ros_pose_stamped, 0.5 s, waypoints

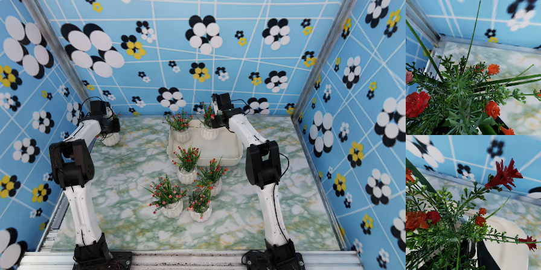R 597 -119 124, 61 19 -77, 30 -96 0, 12. L 586 408 92, 61 11 -79, 17 -99 0, 32. Camera -121 -57 882, 64 1 -77, 1 -100 -1
right_pose: {position: {x: 0.5971, y: -0.1188, z: 0.1242}, orientation: {x: -0.929, y: -0.141, z: -0.337, w: 0.051}}
right_gripper: {position: 0.0119}
left_pose: {position: {x: 0.5856, y: 0.4077, z: 0.0923}, orientation: {x: -0.942, y: -0.080, z: -0.326, w: 0.030}}
left_gripper: {position: 0.0323}

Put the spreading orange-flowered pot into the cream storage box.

right_pose: {position: {x: 0.6029, y: -0.1177, z: 0.0851}, orientation: {x: -0.934, y: -0.142, z: -0.326, w: 0.048}}
right_gripper: {position: 0.0000}
left_pose: {position: {x: 0.5862, y: 0.4089, z: 0.0830}, orientation: {x: -0.942, y: -0.084, z: -0.324, w: 0.031}}
left_gripper: {position: 0.0326}
